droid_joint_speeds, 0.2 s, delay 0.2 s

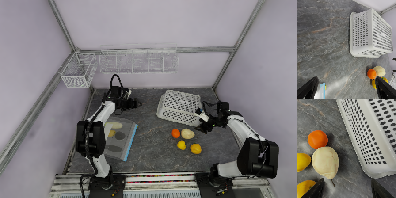R joints -11 83 56 -48 -31 -59, 301 -271 117, 32 48 -82, 80 -60 -4, 77. L joints -7 102 78 -31 36 -14, 429 156 166, 39 -63 -67, -21 -77 60, 95. Camera -116 78 886, 64 -2 -77, -2 -100 0

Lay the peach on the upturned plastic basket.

[0.16, -0.06, -0.07, -0.06, 0.07, -0.28, 0.14, 0.01, -0.02, -0.01, -0.01, 0.03, 0.02, 0.00]
